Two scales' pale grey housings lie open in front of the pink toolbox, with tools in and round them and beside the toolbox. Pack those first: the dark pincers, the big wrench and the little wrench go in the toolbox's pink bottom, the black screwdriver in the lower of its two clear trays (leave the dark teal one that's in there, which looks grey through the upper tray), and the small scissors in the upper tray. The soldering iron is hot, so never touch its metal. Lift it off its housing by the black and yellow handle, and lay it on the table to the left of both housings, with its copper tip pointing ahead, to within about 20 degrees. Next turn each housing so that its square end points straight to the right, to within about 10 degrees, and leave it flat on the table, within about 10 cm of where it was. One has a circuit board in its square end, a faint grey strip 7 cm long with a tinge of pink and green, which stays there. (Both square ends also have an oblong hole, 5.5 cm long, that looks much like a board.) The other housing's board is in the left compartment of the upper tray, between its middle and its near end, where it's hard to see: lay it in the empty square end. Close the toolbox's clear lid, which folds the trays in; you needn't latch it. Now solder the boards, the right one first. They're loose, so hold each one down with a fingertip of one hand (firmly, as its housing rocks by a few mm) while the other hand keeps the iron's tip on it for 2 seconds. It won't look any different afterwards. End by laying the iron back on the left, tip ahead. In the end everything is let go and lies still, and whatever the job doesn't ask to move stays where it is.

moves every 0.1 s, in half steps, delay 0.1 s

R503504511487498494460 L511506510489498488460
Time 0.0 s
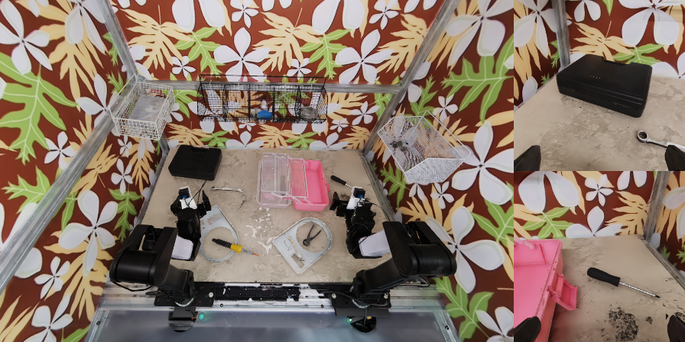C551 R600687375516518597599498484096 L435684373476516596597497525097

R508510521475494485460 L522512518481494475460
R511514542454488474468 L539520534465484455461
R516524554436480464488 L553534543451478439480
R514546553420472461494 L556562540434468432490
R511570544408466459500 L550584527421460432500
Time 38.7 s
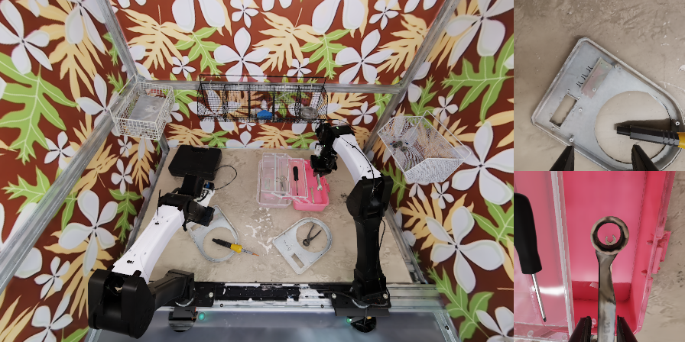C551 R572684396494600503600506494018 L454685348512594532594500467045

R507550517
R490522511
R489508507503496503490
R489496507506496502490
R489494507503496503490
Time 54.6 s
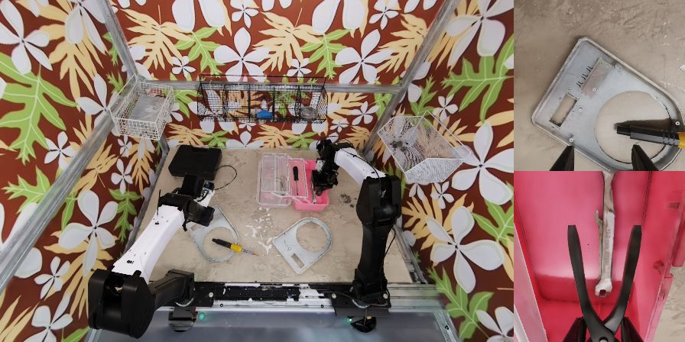C551 R572697386492600500600508495024 L454685348512594532594500467045

R496570505
R499554510
R500546506
R502540501495502496490
R503538492493502496490
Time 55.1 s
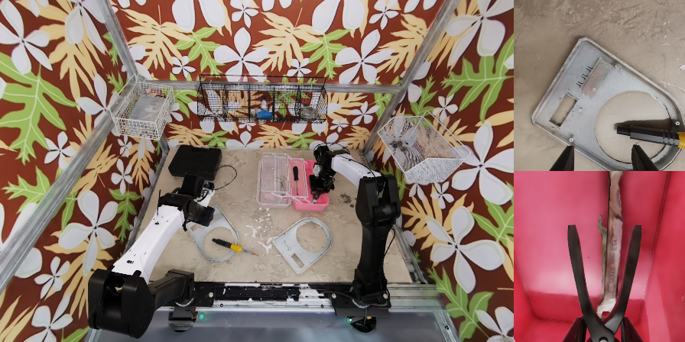C551 R571704386491600503599509495024 L454685348512594532594500467045

R504538489491502497490
R504538489491504497490
R506536487489504496490
R506536487489504496490
R506534487489502496490
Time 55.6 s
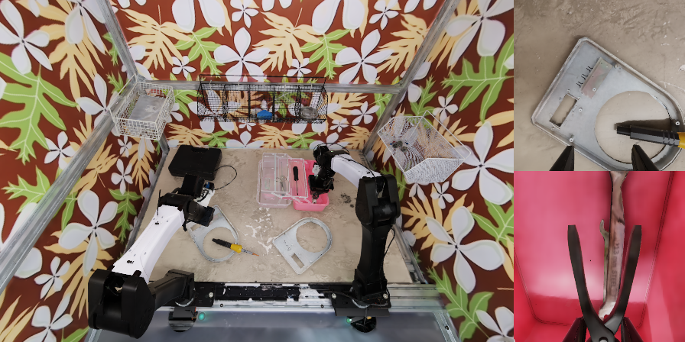C551 R571704387491600503599509495024 L454685348512594532594500467045

R506526489492502497490
R504514495
hold
R501498504
R501496503
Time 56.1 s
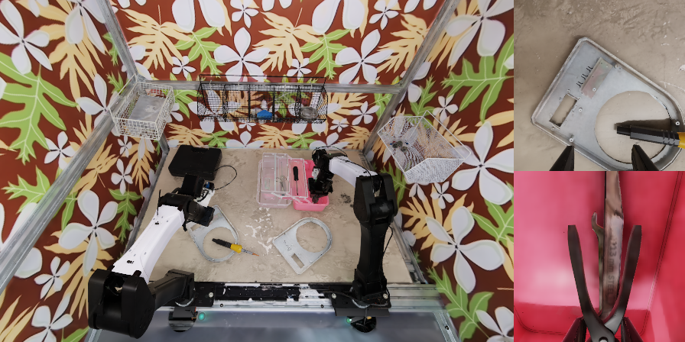C551 R571709385492600499599508493024 L454685348512594532594500467045

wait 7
R499498502500498500514
R499498502500498500511
R499498502500500500510
hold
hold
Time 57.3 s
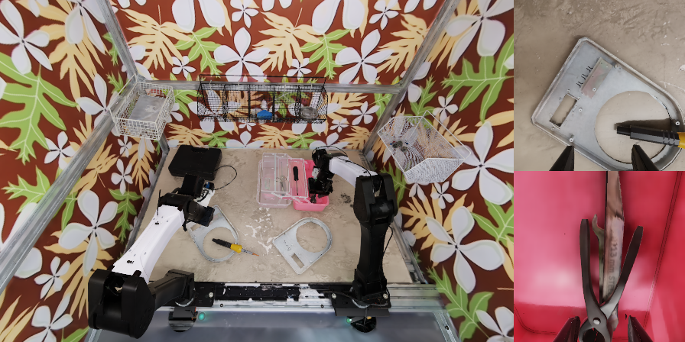C551 R571708386492600500599508493035 L454685348512594532594500467045

hold
R501482498 L506504494498514506500
R503464499 L515508488498528512500
R503426499 L527518475494552519500
R506396496 L537526466491572527500
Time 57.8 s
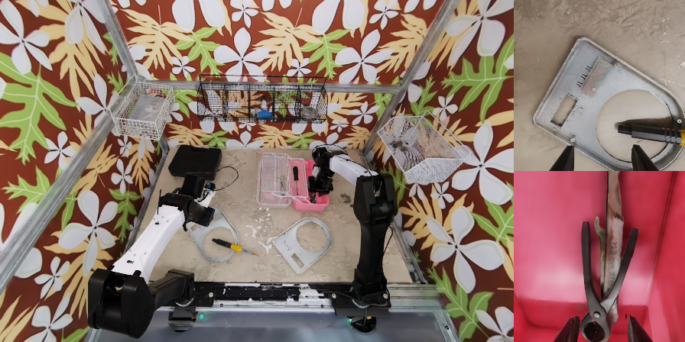C551 R571705386492600500599508493035 L455686348511594531592502461045

R494368479497504497500 L539532458488586530500
R485352461495510496500 L538534456488592530500
R453378419488530492500 L535534453487594527500
R421410383483548488500 L535534453487596527500
R400460357480564485500 L535532453486598523500
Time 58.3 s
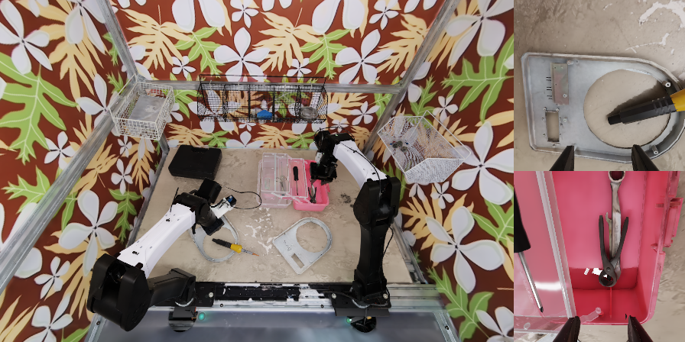C551 R567683385494600502599507487035 L464690342509598520559511420045

R396492356478574482500 L537532451485600520500
R408522364482582479500 L535532451484600518500
R412538378488586479500 L538532449484600516500
R416554386492584479500 L537528453484596511500
R414562398499582478500 L536526455483592507500
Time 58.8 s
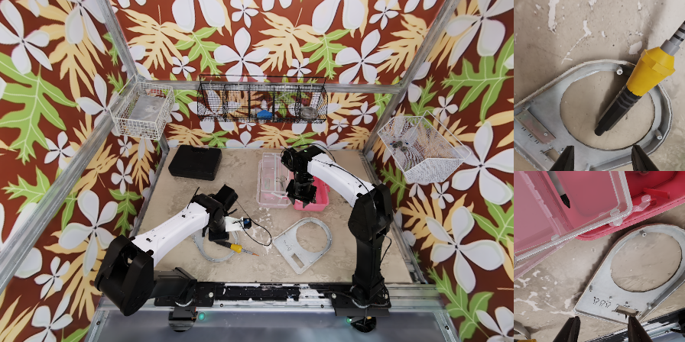C551 R544685357504599488588491453035 L471696335505600507502507400045

R419566414504576480500 L527518465486572504500
R425572422504572482500 L523510470487554500500
R453570451503554486500 L516502478491534497500
R479570474501538490500 L510500482492520497500
R497550491500524494500 L509500484492512497500
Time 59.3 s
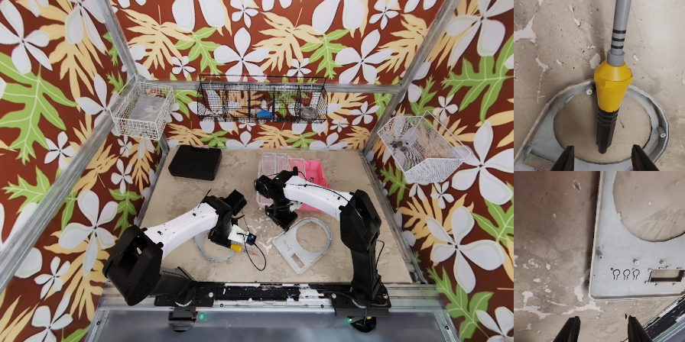C551 R528696341510599486565483426035 L475699331503600501466502406045

R503530497499516496500 L507498485492508497500
R503518497499510497500 L507498485492508497500
R506516494497506497500 L507500485492506497500
R507516492495504496500 L506498487494504498500
R509516490494504494500 L505498491
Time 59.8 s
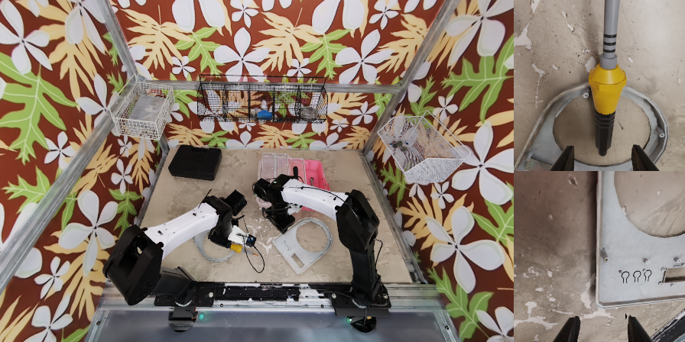C551 R527699341509599487560485421035 L476699330504600499463501407045

R509514490496504494500 L504498495
R507510492495502496500
R506504496
hold
hold
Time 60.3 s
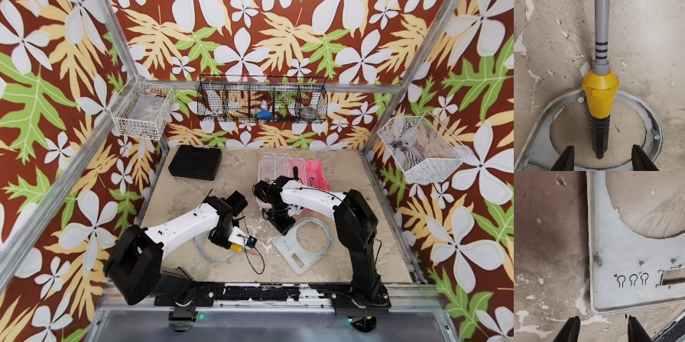C551 R528701340510598485558482420035 L476699329505600498462499408045

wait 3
L494514504499500497500
L491528508497502495500
L491546508497502495500
L491562503497502495500
L496560501
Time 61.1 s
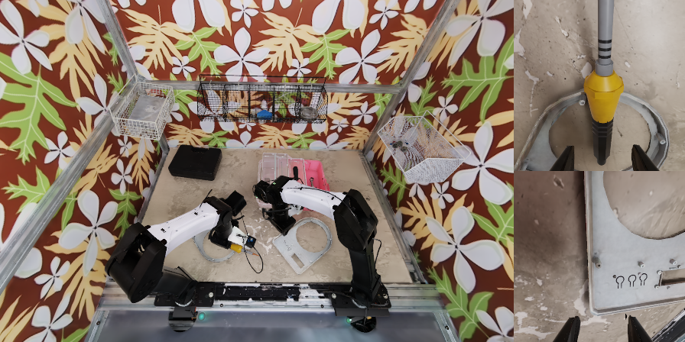C551 R528701340511598485558481420035 L476703329506600496461499408045

L501554504
L504538508502500494500
L502528507
L499518504
L496514501
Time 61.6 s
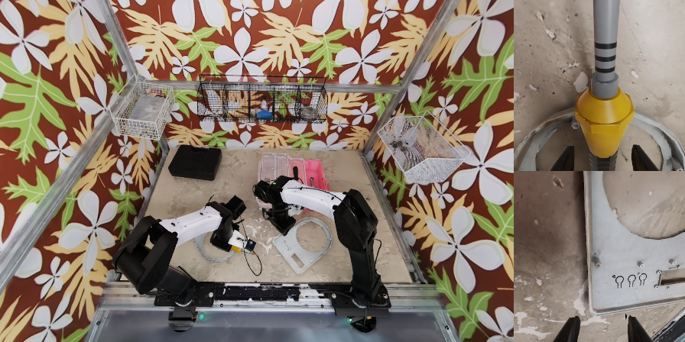C551 R528701340511598484558481420035 L476710330507600495461498408045

L494512498
L493512496
L491512495
L491512495
L493510496
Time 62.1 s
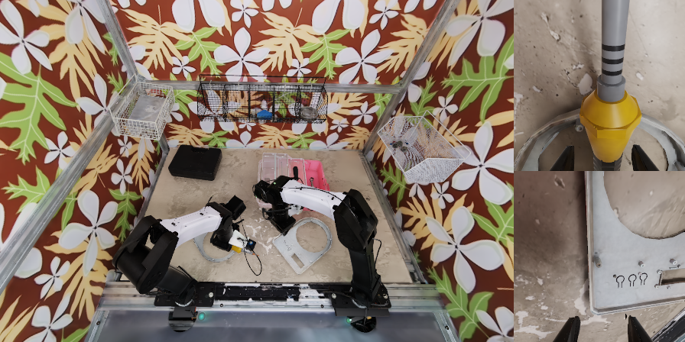C551 R528701340511598485558481421035 L476711330508600496461499408045

L496504499
hold
hold
hold
hold
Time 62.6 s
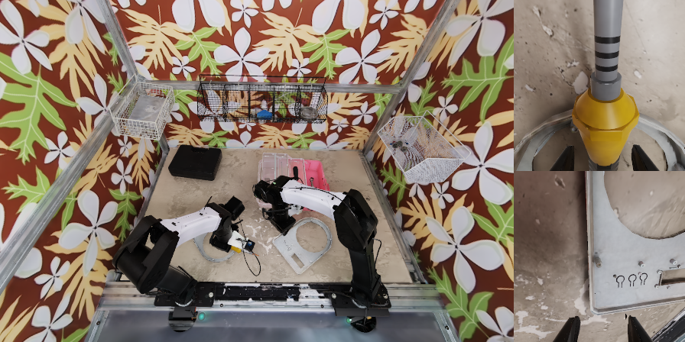C551 R528701340511598485558481421035 L476712330508600495461499408045

L501500498500500500460
L501500498500500500460
L500500500500500500475
L500500500500500500481
L500500500502500501481
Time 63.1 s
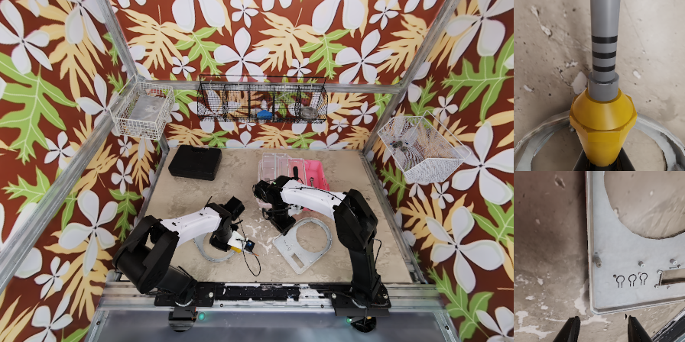C551 R528701340511598485558481421035 L475712330508600495461499408019

L500500500502500501481
L500480500
L500462500
L466442520499474502490
L435426544499450504490
L401432562496424505490
L388444560493414508490
L381458547491410510490
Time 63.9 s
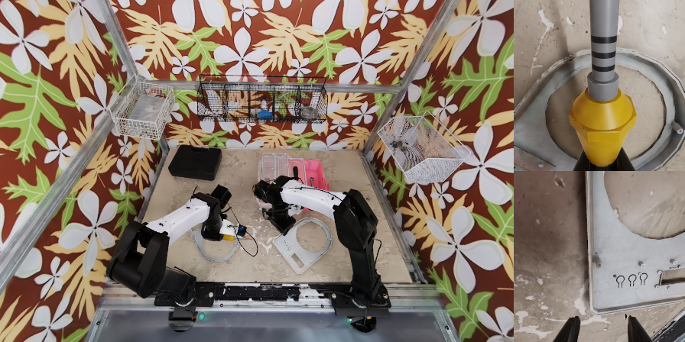C551 R528701340511598485558481421035 L464703337508600497487498401019

L382466539490408511490
L380480526489406513490
L377488514489406513490
L376498499491404514490
L375502490494404513490
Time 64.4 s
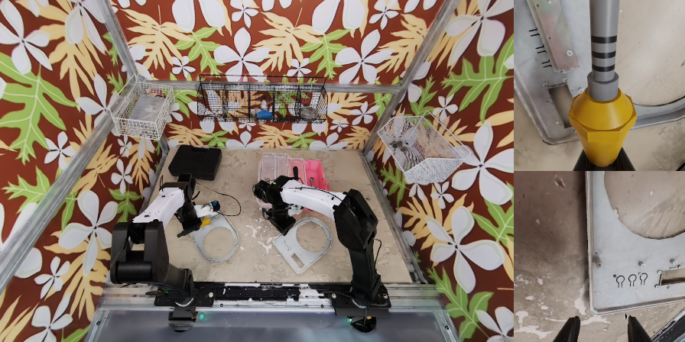C551 R528701340511598485558481421035 L440700343506600496548493413020

L373510475494404513490
L373520464494404513490
L373530456493404515490
L374534454495404515490
L386542462497416516490
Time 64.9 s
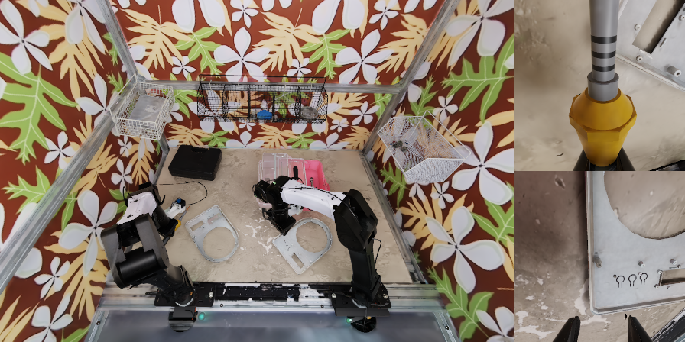C551 R528701340511598485558481421035 L415703336505600495592494461020

L399550469497426514490
L435550485498454512490
L463546498501476511490
L479530506501490511490
L483520507501494509490
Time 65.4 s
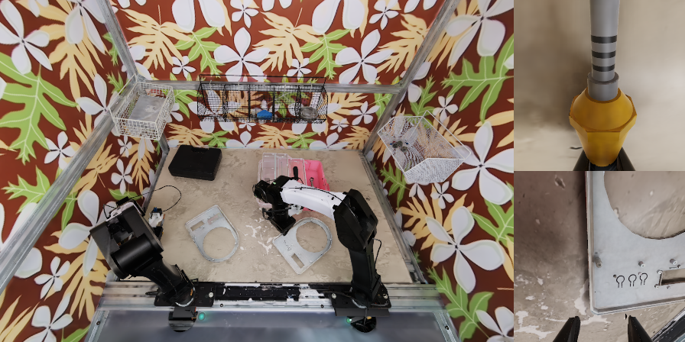C551 R528701340511598485558481421035 L402713330504600494600496497020

L485510508499496508490
L488506504500498506490
L489504501498498506490
L489504501498498506490
L492504499498498506490
L491504501498498506490
L492504499
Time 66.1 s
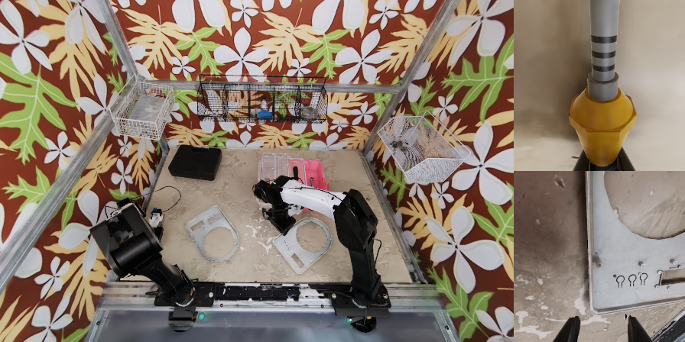C551 R528701340511598485558481421035 L401714331502600495600498498020

L494504500
L496504501
L497502501
hold
hold
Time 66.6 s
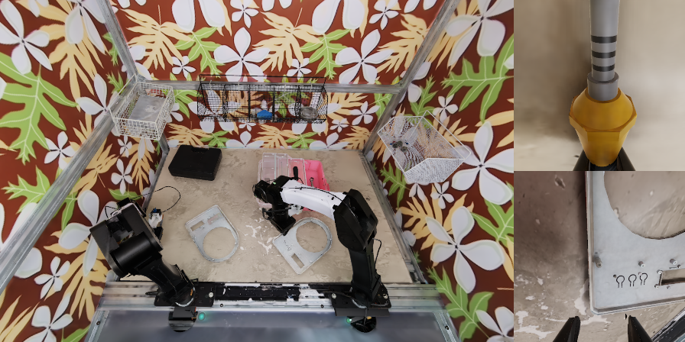C551 R528701340511598485558481421035 L401714331501600494600499499020

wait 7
R500516500500500500492 L497502501500500500517
R499532502500500500492 L497502501500500500517
R501554504500502500495 L499496502500500500514
R503574503 L503484497
R504572501 L506456496
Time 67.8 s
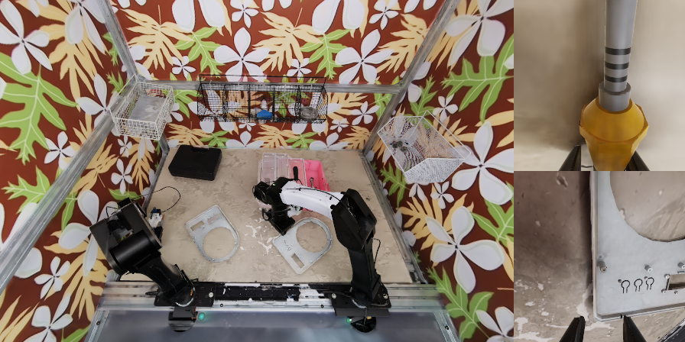C551 R528705340511598485558481420027 L400716332499600495600501499035

R499560502 L505428497
R497538503 L504422499
R497526503 L504426501
R499518502 L511450493
R503514499 L515468488496502494500
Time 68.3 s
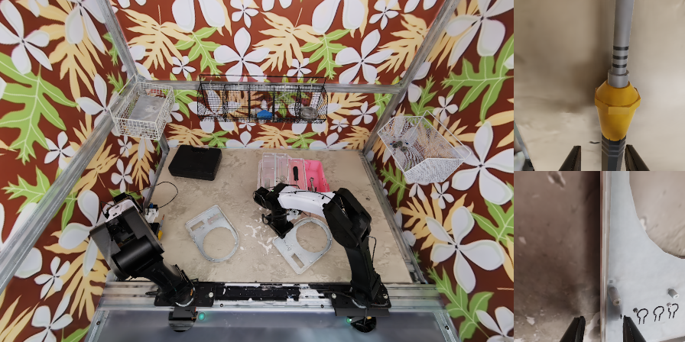C551 R528713341510598485557482420027 L398708333498600496600502499035

R504512495 L511472491
R506512494 L508472496
R506512494 L507472498
R506510494 L504474499
R506508496 L504476499
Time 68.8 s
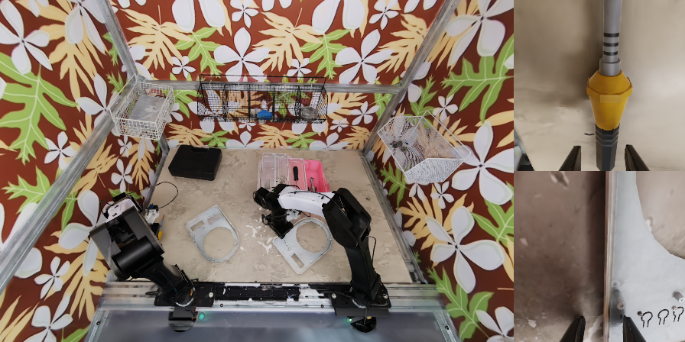C551 R528714341510598485557482420027 L399707331500600494600500499035

R503504499 L506484500
L507494498
L504500499
hold
hold
